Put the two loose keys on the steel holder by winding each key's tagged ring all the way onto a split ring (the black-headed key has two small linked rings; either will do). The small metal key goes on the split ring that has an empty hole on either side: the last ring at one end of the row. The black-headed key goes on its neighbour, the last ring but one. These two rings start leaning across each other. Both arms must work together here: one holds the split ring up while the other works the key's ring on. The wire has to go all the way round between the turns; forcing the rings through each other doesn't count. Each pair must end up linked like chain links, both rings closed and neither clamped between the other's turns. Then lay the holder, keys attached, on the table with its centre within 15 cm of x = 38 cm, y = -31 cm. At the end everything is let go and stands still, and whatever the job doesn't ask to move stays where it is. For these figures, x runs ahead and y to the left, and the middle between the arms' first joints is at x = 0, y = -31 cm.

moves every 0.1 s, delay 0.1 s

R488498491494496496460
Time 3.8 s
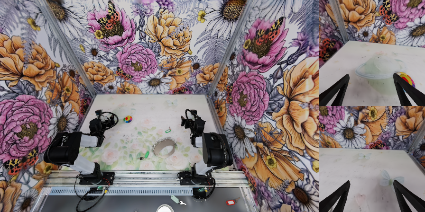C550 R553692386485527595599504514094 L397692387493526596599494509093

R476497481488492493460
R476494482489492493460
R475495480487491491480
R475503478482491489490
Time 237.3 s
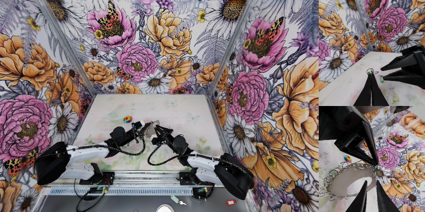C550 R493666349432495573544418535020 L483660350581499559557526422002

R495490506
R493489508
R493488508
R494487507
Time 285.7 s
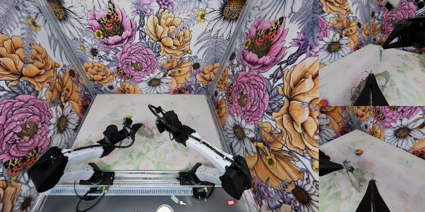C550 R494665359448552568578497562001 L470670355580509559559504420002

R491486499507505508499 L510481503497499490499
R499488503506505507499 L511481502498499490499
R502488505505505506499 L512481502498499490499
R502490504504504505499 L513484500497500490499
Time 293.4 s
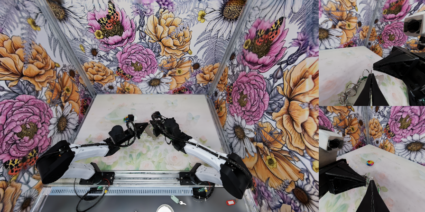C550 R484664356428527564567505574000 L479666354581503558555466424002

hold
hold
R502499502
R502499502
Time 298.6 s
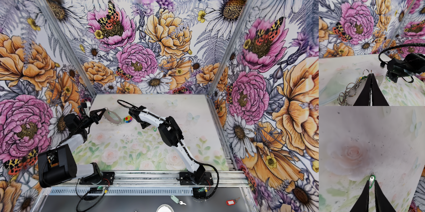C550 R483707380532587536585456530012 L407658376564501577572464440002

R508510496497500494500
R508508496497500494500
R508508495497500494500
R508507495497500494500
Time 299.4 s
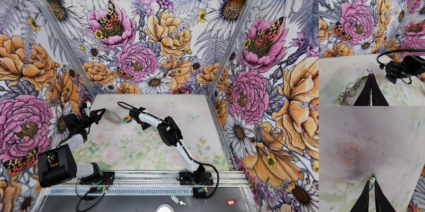C550 R485711379536587534583454531012 L407658376564501577572464440002

R501496500
R500496500
R499497501
R499497501
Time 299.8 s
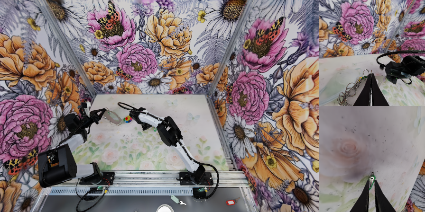C550 R486711379538586533582452531012 L407658376564501577572464440002

R498497501
R498497501
R498497501
R499497501
R499498501
hold
R499498501
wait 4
R501501501500501500500
R501502501499501499500
R503506502498502498500
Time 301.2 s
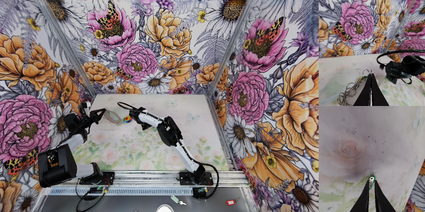C550 R485710379537587534583453531012 L407658376564501577572464440002

R505510502497503497500
R506515499496503495500
R509521498495503494500
R511522498494504494500
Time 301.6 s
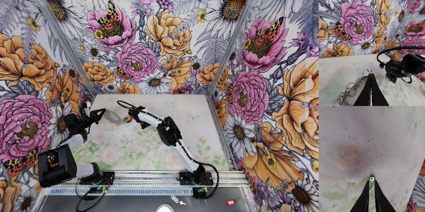C550 R484709380537587534583453529012 L407658376564501577572464440002

R511520499495504494500
R510518501495504495500
R511517500495504495500
R510515499496503495500
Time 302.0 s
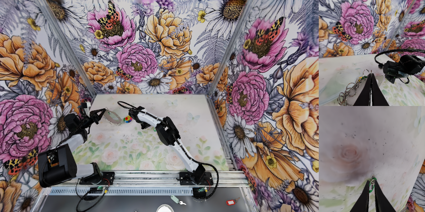C550 R484712381539586531583452528012 L407658376564501577571464440002

R510514498496502496500
R509513497496501496500
R508512497496501496500
R508512498496501496500
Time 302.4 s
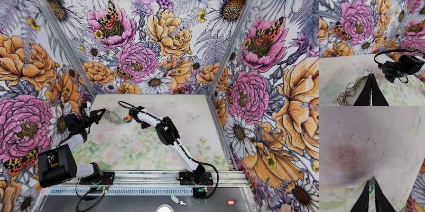C550 R485712381540586530583451528012 L407658376564501577571464440002

R508512498497501496500
R507512498497501497500
R505508498498501498500
R504505498
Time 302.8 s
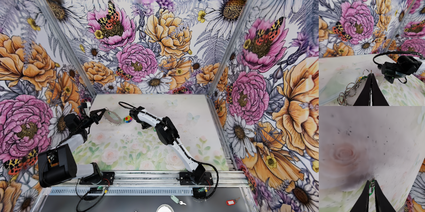C550 R486714381542586529582450528012 L407658376564501577571464440002

R503503498
R502503498
R501502498
R501502499
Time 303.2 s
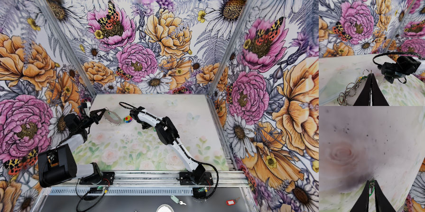C550 R487715380543586528582450528012 L407658376564501577571464440002

hold
hold
hold
hold
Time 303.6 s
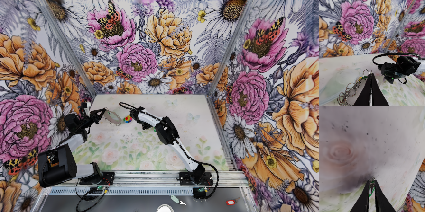C550 R487715380544586527582450528012 L407658376564501577571464440002

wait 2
R501502501
R501502501
R502503502
R500502503
R500501503
R498499503
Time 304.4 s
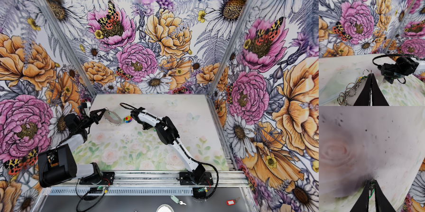C550 R488717380545586526581449528012 L407658376564501577571464440002

R498499503
R498499503
R498499503
R498499503
R497499502
R497499502
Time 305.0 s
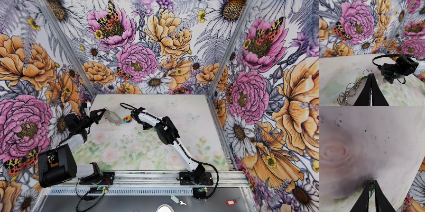C550 R489717380545585527581448528012 L407658376564501577571464440002

R498499502
R498499501
R498499501
R498499501
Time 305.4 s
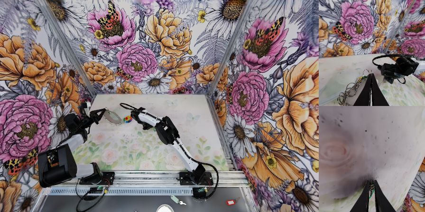C550 R489717380545585527581448529012 L407658376564501577571464440002

R499499501
R498499501
R499499501
hold
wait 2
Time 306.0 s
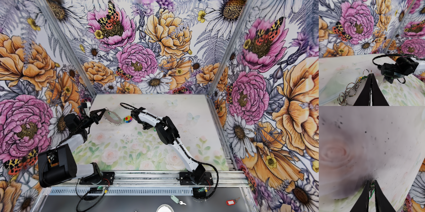C550 R488717381544585527581449528012 L407658376564501577571464440002

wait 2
R499499499500500500495
R499499499500500500495
R500499499500500499495
R503498498499500498495
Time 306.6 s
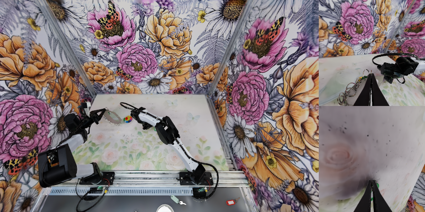C550 R487717381542586528583451528004 L407658376564501577571464440002

R503498498
R503498498
R503498498
R502498499500500498505
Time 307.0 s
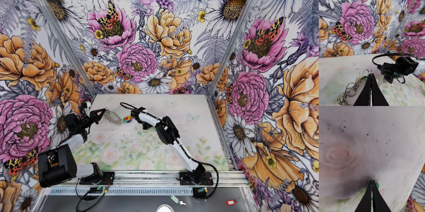C550 R488717381543586527582451528003 L407658376564501577571464440002

R501498500
R500498501
R499499501
hold
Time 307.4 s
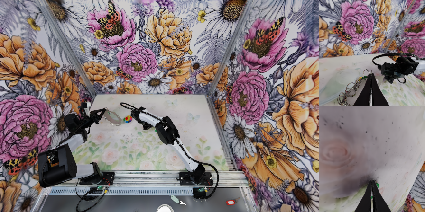C550 R488716380543586526582450528003 L407658376564501577571464440002

hold
hold
hold
hold
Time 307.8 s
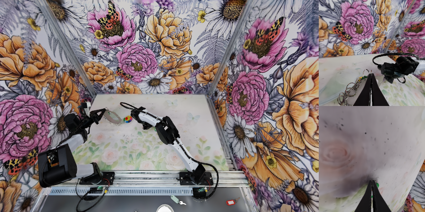C550 R488716381544586527582450528003 L407658376564501577571464440002

hold
hold
hold
R500502500500500500514
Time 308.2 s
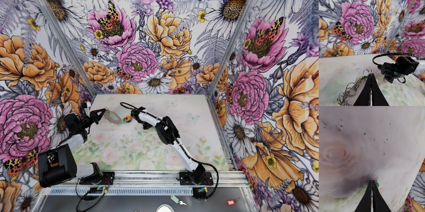C550 R488716381544586527582449527003 L407658376564501577571464440002

R500501500500499500509
R500501500500500500505
hold
hold
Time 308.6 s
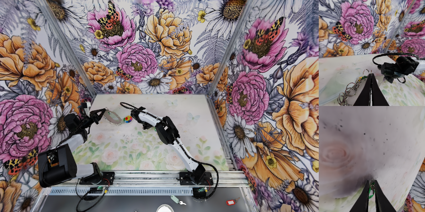C550 R488716381544586527582449527013 L407658376564501577571464440002

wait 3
R499500499
R500498499
R500497500
R501496500
R501496500
R501496500
R501496499
R500496499
R500496499
R500496500
R500497500
R500498500
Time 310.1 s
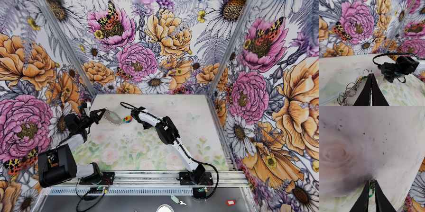C550 R488716381544586527582449528012 L407658376564501577571464440002

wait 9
R500498500500497499500
R500499500501495498500
R500499500502490495500
R500498500503485493500
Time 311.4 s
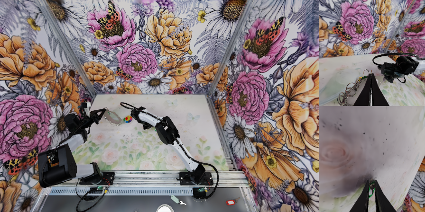C550 R489716381545585528580448529012 L407658376564501577571464440002

R497495501504481492500
R496495502504478491500
R496495504505478491500
R496495505505478491500
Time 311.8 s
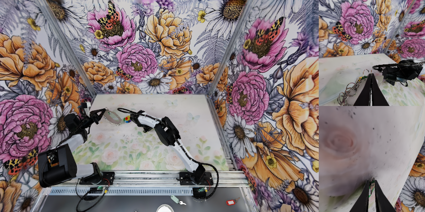C550 R489716379548580537569440541012 L407658376564501577571464440002

R496496506505482493500
R496496506504486495500
R496496506503491498500
R496496505503494500500
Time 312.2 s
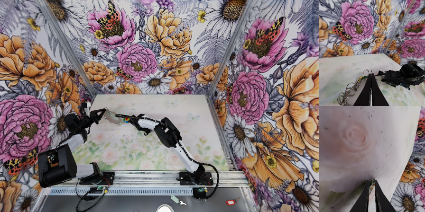C550 R489716379547575546556434550012 L407658376564501577571464440002

R496496504502496501500
R497496503502498501500
R498496503
R499496502
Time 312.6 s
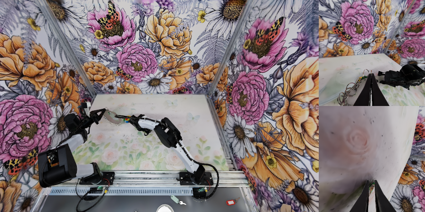C550 R489716380546574549554433551012 L407658376564501577571464440002

R500496501
R500497500
hold
hold
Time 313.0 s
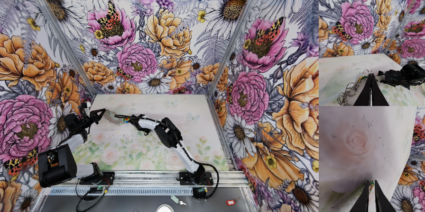C550 R488715381545574550554433551012 L407658376564501577571464440002

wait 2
R502501499
R502502499
R502502499
R501501500
hold
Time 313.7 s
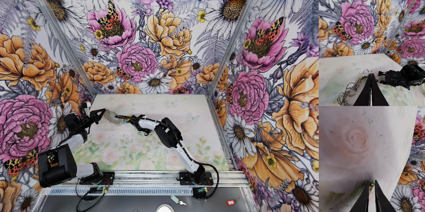C550 R489716380546574549554433551012 L407658376564501577571464440002

hold
R499498501
hold
hold
